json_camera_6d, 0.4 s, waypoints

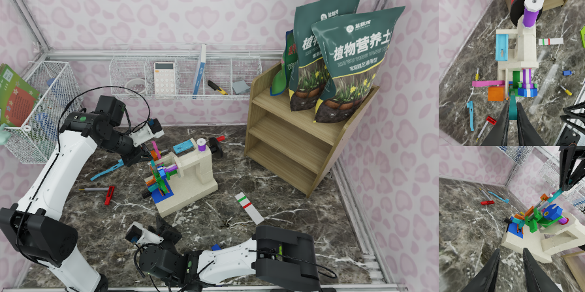R -196 239 761, -47 -45 76, 66 -75 -4, 36. L -223 32 786, 44 34 83, 51 67 -54, 10. Camera 879, -1 -64 -77
{"right": {"position": [-0.196, 0.239, 0.761], "rotation": [-0.589, -0.477, -0.652, 0.656, -0.754, -0.040], "gripper": 0.036}, "left": {"position": [-0.223, 0.032, 0.786], "rotation": [0.741, -0.660, -0.124, 0.508, 0.672, -0.539], "gripper": 0.010}}

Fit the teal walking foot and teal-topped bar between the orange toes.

{"right": {"position": [-0.196, 0.239, 0.761], "rotation": [-0.591, -0.481, -0.648, 0.655, -0.755, -0.036], "gripper": 0.037}, "left": {"position": [-0.223, 0.035, 0.793], "rotation": [0.741, -0.657, -0.137, 0.501, 0.677, -0.540], "gripper": 0.000}}
